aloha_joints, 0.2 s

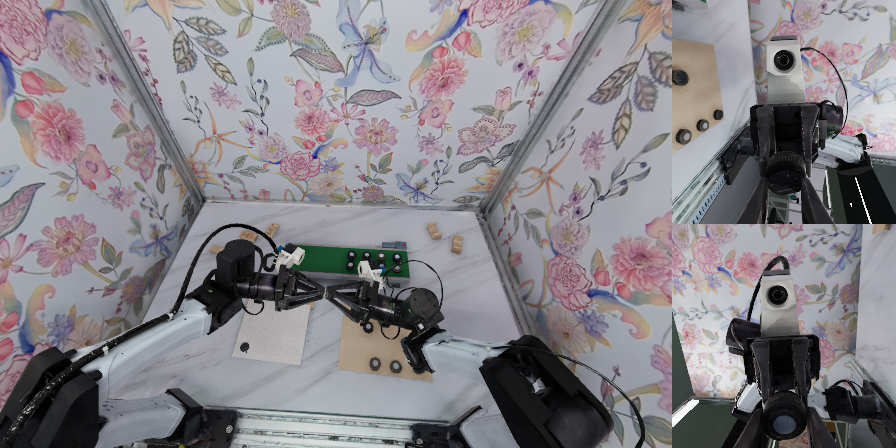R joints 32 88 25 72 -47 101, 242 -10 238, 19 97 13, -5 14 -99, 29. L joints -26 77 42 14 62 -72, 241 25 243, 3 -98 -17, 1 -17 99, 24. Camera -44 -36 809, 65 4 -76, 6 -100 -1
[-0.460, 1.340, 0.738, 0.236, 1.075, -1.262, 0.25, 0.554, 1.528, 0.444, 1.255, -0.825, 1.769, 0.31]

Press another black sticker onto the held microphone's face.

[-0.498, 1.369, 0.747, 0.290, 1.037, -1.293, 0.21, 0.554, 1.529, 0.446, 1.257, -0.826, 1.770, 0.23]
